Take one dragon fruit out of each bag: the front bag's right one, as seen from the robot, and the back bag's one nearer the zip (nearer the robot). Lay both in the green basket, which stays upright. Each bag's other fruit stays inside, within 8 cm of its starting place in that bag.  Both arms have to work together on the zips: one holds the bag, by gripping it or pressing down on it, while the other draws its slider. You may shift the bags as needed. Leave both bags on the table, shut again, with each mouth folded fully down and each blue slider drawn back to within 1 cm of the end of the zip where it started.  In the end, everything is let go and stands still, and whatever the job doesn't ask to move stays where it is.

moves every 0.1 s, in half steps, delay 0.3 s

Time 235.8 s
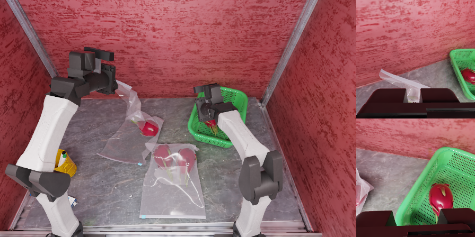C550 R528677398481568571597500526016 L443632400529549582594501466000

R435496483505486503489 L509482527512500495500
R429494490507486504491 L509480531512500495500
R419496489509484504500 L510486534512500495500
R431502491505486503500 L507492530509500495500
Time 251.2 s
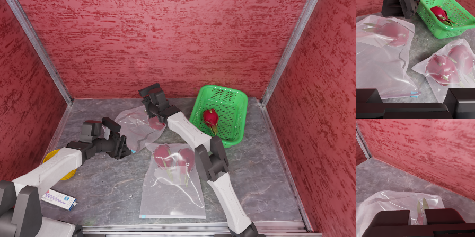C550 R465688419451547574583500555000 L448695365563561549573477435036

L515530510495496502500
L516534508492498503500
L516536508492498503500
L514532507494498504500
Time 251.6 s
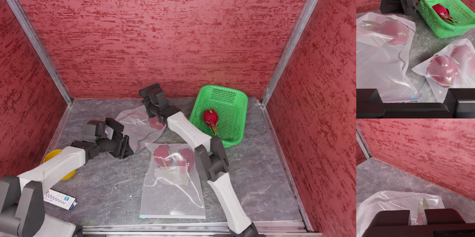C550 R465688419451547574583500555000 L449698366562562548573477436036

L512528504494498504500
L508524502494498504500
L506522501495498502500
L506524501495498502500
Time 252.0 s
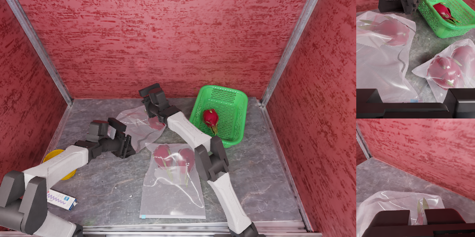C550 R465688419451547574583500555000 L451699367562562548573477436036

L504524500495498502500
L504522497492498503500
L502514496
L501506498
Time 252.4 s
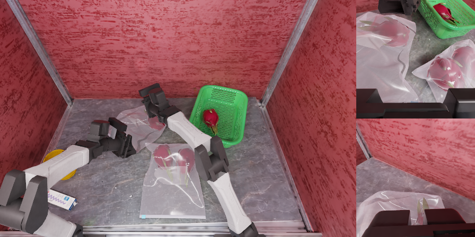C550 R465688419451547574583500555000 L452700368561563548573477436036

hold
hold
L500502500500500500463
L500502500500500500463
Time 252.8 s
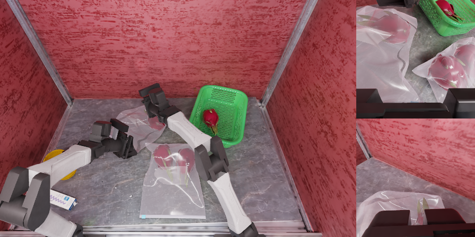C550 R465688419451547574583500555000 L452702367561564547574476437036

L501502498500500500479
L501502498500500500490
L501502498500500500490
L500502500500500500490
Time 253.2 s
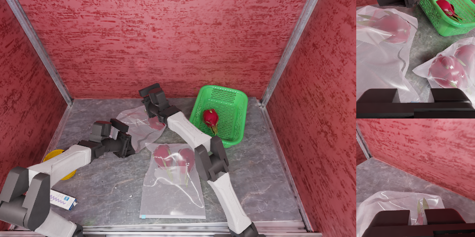C550 R465688419451547574583500555000 L452702367560564547574476438011

R503516499498500499500 L500502500
R504536497496500498500 L500502500
R504548496 L498502499
R506560492491500496500 L498502499
R506554492493500496500 L498502499
R503552495
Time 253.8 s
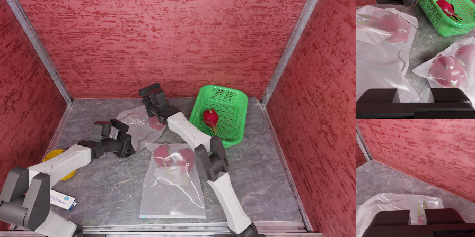C550 R465688420451545574583500555000 L452702367560564547574476438011

R506566487493500496500
R510572485493500496500
R512572481493500496500
R514574476490500493500
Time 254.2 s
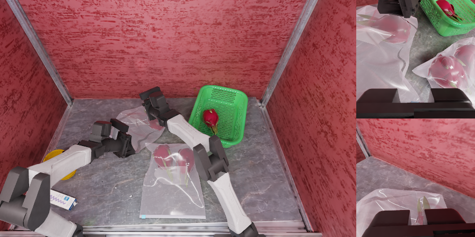C550 R465694420451545574583500555000 L452702367560564547574476438011

R515582474487500491500
R517588475483500489500
R518592473481500488500
R518598473481500488500
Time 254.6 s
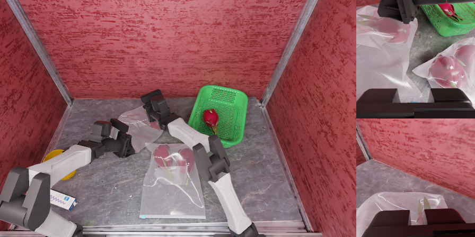C550 R465695420449540576583500556000 L452702367560564547574476438011

R519604471481502488500
R519610469479502488500
R519610469478500487500
R519610471476500486500
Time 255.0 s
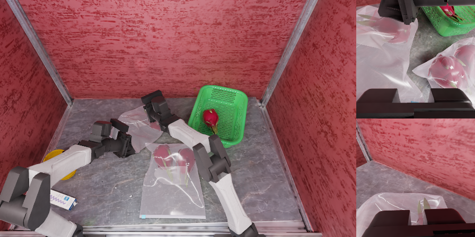C550 R465694420449537577583499556000 L452702367560564547574476438011

R519610471476500486500
R519610471476500486500
R519610471476500486500
R519610471474500485500
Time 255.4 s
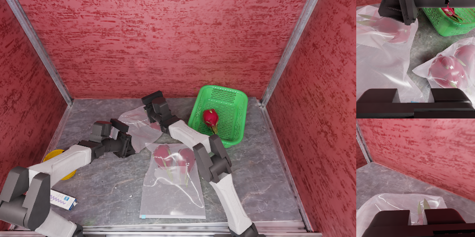C550 R465694420448536578583499556000 L452702367561564547574476438011

R517610470474500485500
R516610472476500486500
R516610472476500486500
R519610471476500486500 L490510506
R519610471474502485500 L481520515
R517612470474500485500 L463526531496504504490
R516610472476500486500 L447532545492504507490
R518610473476500486500 L438532554489506513490
R518610473474500485500 L437534556489506513490
R516610472474500485500 L434534557488506514490
R516610472476500486500 L433534559488506514490
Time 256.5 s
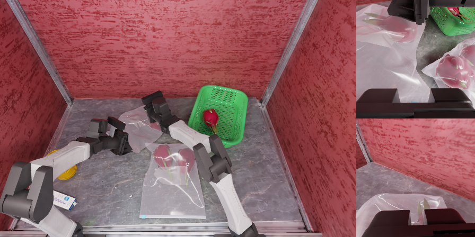C550 R465694420448536578583499556000 L447704372561565545574475438011

R516610472476500486500 L433534559489506513490
R516610472474500485500 L432534560491506513490
R516610472474500485500 L432534560491506513490
R516610472476500486500 L432534560491506513490
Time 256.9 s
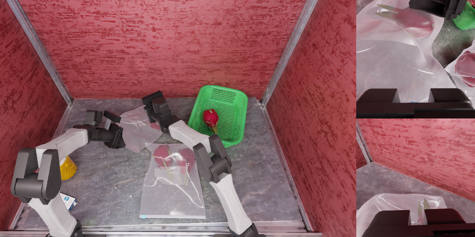C550 R465694420448536578583499556000 L437708380558572539574474438011

R516610472476500486500 L431534562491506513490
R518610473474500485500 L431534564491504513490
R516608472476500486500 L435530559495504511490
R515604474478500487500 L440526555499502511490
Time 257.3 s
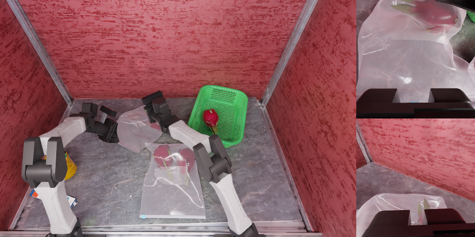C550 R465694420448536578583499556000 L426711389555578531573473437011

R515606474478500487500 L458520540501502507490
R515608474476500486500 L463516535501500507490
R515608474476500486500 L464514532
R514606476478500487500 L464512533
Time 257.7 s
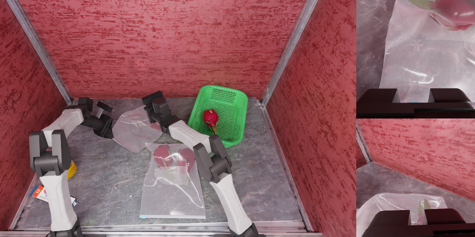C550 R466694420448536578583499555000 L418714396553580527573473437011

R514604476478500487500 L471510528
R515606474478500487500 L472508526
R515606474476500486500 L472506524
R515608474476500486500 L472506524
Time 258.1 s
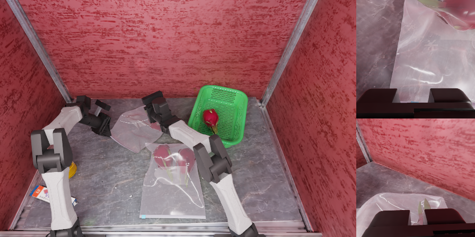C550 R466694420449536578583499555000 L415715399552581527573474437011

R514606476478500487500 L472506524
R514604476478500487500 L472504524
R514606476478500487500 L470504525
R514606476478500487500 L472504522
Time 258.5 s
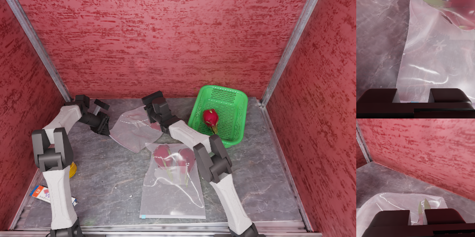C550 R466694420449536578583499555000 L413716401552581526572474436011

R516608477476500486500 L473504518
R516608477476500486500 L474504516501494503490
R514606476478500487500 L475504514501494503490
R512604475478500487500 L475504514501494503490
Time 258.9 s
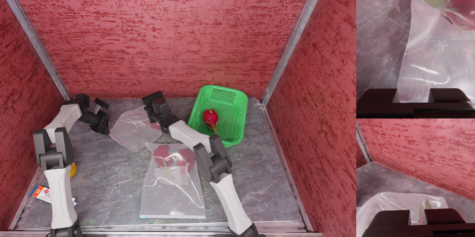C550 R466694420449536578583499555000 L412716402553581526571474435011

R514606476478500487500 L473504514501494503490
R514606476478500487500 L475504510501494503490
R514608476478500487500 L477504506501494503490
R514608476478502487500 L480504504
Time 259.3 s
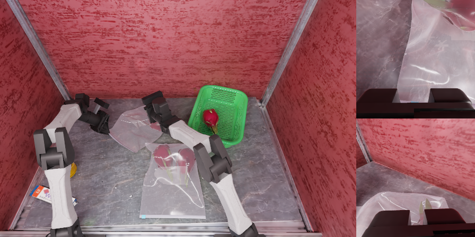C550 R466694420449536578583499556000 L412716403553581526571474435011

R516608477476502486500 L483502503
R516608477476502486500 L483502503
R516606477478502487500 L486502502500496504490
R515604478478502487500 L486504502
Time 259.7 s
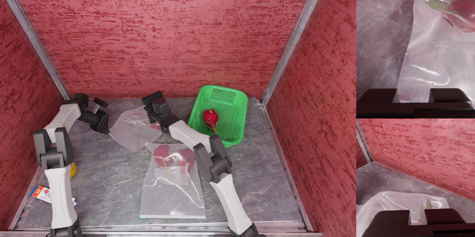C550 R465694419448536577583499556000 L412716404554580526571473435011

R516606477478502487500 L487502500
R518606478478502487500 L489502499
R518608478478502487500 L491502500
R518608478478502487500 L492502498
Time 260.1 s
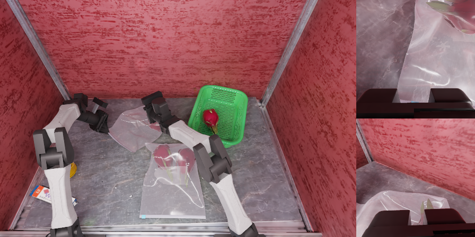C550 R465694419448536577583499556000 L411716404554580527572473435011

R520608478476502486500 L496500500
R520608478478502487500 L498498499
R520606478478502487500 L500498500500498504519
R520608478478502487500 L498498499500498504519
R518608478478502487500 L498498499500500504517
R520608478476502486500 L515496496
R520608478476502486500 L533492496500508496500
R519606480478502487500 L550490498500512491500
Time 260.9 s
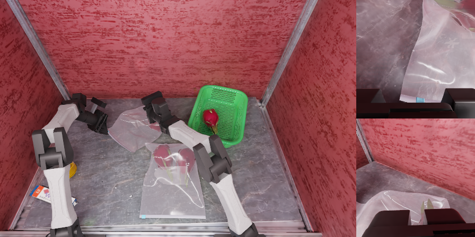C550 R465694419447536577582500557000 L406717405549582529576476439030

R519606480478502487500 L548488497501512489500
R519606480478502487500 L545488500503510490500
R514578485478502487500 L536492500502508492500
R510548489478502487500 L521494499501506494500
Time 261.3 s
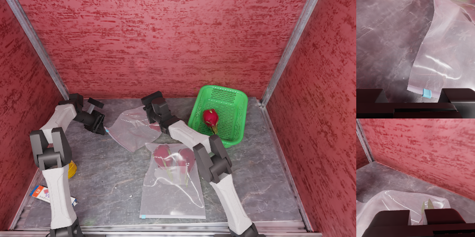C550 R465694419447536577582500557000 L404717404547584529577478440028

R504518497479502488500 L511494501
R498516504487502491500 L504496500
R491492513
R490466515
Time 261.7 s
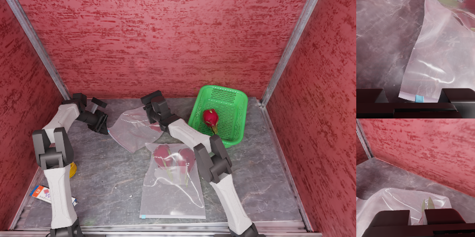C550 R466695417449543574582500557000 L409716404550582527574475438028

R492446516
R491432518506502505500
R506438496503502504514
R522452473500502500506
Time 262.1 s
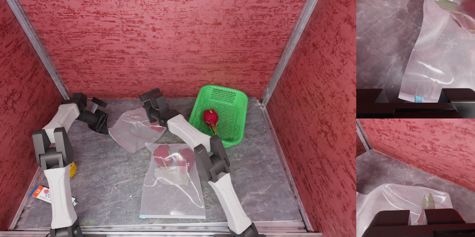C550 R466693416451551571582500557000 L409716404552581527574475437028

R537464447495502497505
R546444434498502499500
R550424431501502503507
R535424452504502504500
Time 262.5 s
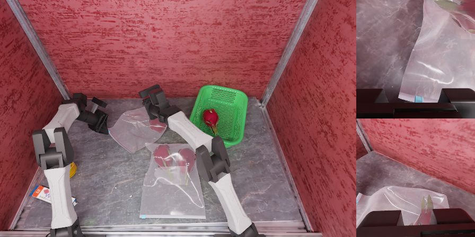C550 R469691413453555569582500557000 L409716404552581527573475437028

R534436454504502504500 L487484494
R541456444500502500500 L478468489
R549468433496502498500 L470454488
R536464453 L472454497506498501500
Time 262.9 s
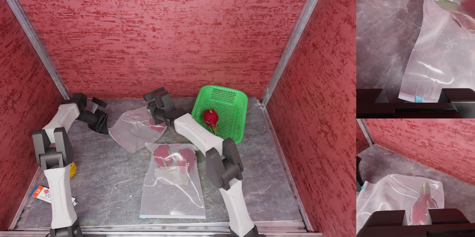C550 R475684404453557568582500557005 L409716404552581527573474437028

R537456451500502500505 L480440499513502502500
R543458445498502499505 L493422496520508501500
R551460434496500498500 L506400496524514501500
R536460453 L507400499524512501500
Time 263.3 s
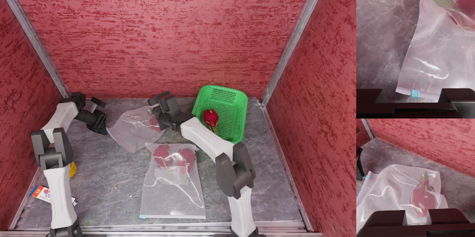C550 R482683394455561565582500557006 L408714402552582524573472437028

R536460453502500501500 L519394498527516500500
R543466445500502500500 L530392499530518499500
R553470433496502498500 L542384496532522498500
R538468454 L539396497528520498500
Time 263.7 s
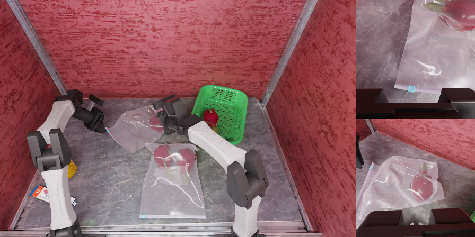C550 R488680384457565563582500557009 L408707400552581525569476432028

R532468453500500500505 L545394491529522496495
R533474443498500499500 L546396489530524497495
R537482429496500496500 L547390485532524498500
R526478424496504498500 L560394474530528497500
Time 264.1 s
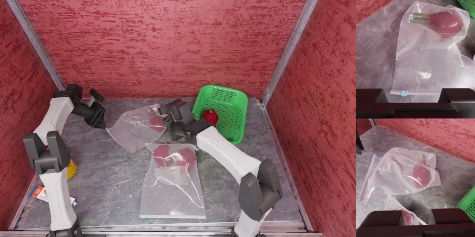C550 R495678374458568561582500557010 L413696400555579528563483424027

R517478421496506498500 L569404460527530495500
R506484425496506498500 L564422456521530495500
R495490428496514500507 L567448441512528495494
R492496431496522500507 L566472434507528495494
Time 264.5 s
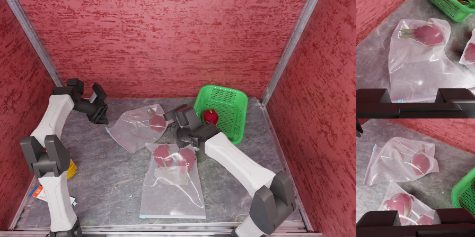C550 R501677363461573557582500557014 L420685399559575530552493415023

R486500429495528502500 L569482427504528496500
R492496454498526504500 L550480444505522494500
R486496455500528504505 L549476446507520495500
R478500449499530502505 L553478442507522495500
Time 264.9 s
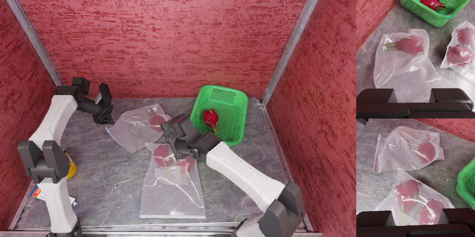C550 R500677350465577554584499554021 L431680391564573524539496408016

R468506433497530501500 L563480431505526494500
R476500455498528504500 L554478444505522494500
R471502459499530506505 L552480443508520493494
R465506454498532504505 L552484436505520494494
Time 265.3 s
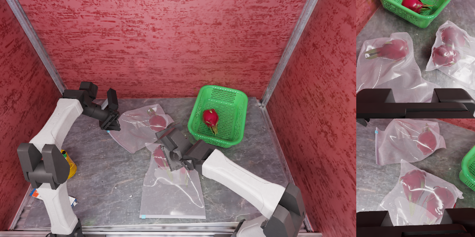C550 R497679340473579555588499547026 L439680383567572516528495404018

R450510442496532503500 L561484425504524493500
R454502462499528506500 L549482442505520494500
R450494466502530510500 L549482442505520494500
R449494459502532510505 L551486438505520494500
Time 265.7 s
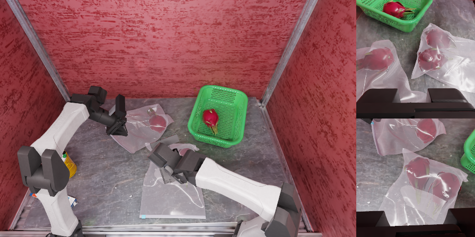C550 R494682329481582554593497538030 L448680375570571508516496401011

R437500447499532511505 L560488429504524493500
R445500462501528512500 L547486441504520493500
R446506465500528513500 L546486442504520493500
R446512460500528513500 L550486440504520493500
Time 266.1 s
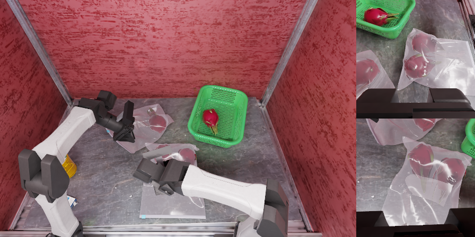C550 R489684319490584553596494528034 L457680367571570500504496400012

R439522448498528513500 L560488429504524493500
R449516459499522511500 L545486440504518493500
R449522464499522515500 L543486439502518492495
R447528463500522518500 L545488435501520494495
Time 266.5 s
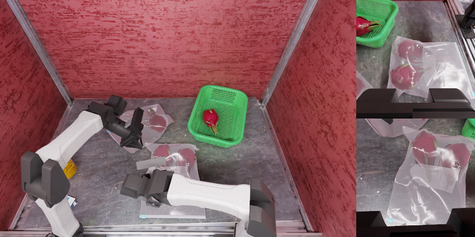C550 R484688311495585552598494518035 L466681359572569492492496400012

R442540451500522518500 L555490429501522494500
R450536462500518513500 L543488441501518494500
R454542462498518513500 L538492445501518494496
R452548461498520513500 L540496446501518494500
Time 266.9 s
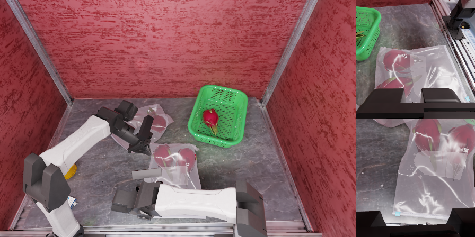C550 R479693304498586551599497510035 L475681351571568484480497402003

R447558449497520514500 L549502442499522493500
R458548459497516510500 L538502450498518495500
R471528477497512510500 L537524469497510496500
R480512490498508508500 L538548490
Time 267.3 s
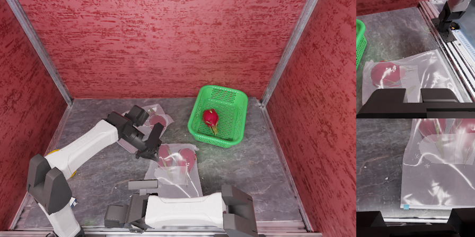C550 R473700297498587550600501503035 L484682343570567476469499405000

R483506494499506506500 L536564491493502501500
R487506494499504506500 L526574488488500507500
R487506494 L514568494488498507500
R487506494 L510556498490498506500
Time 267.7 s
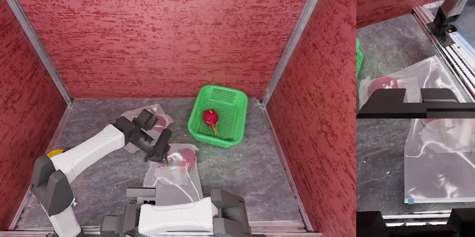C550 R470704294498587550600503498035 L493684341572565474462505408000

R492506494 L505546498490498506500
R494506495 L504542496490498506500
R496506496 L504536496493498505500
R499504497 L504530496494498504500
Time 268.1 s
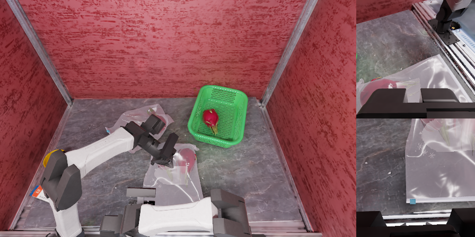C550 R469704294497587550600505497035 L497692342571565472461503408000

L504528496494496504500
L503528495494496504500
L501532494493498505500
L496530489492498507500
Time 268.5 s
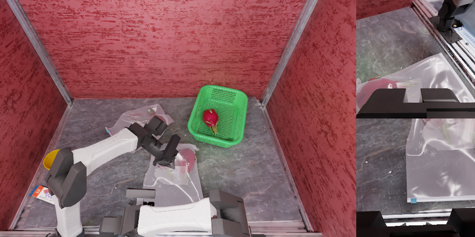C550 R469705293497587550600506496035 L499695343571565472461503408000

L495526491493498505500
L495518491494498504500
L495516491494498504500
L494516490494498504500
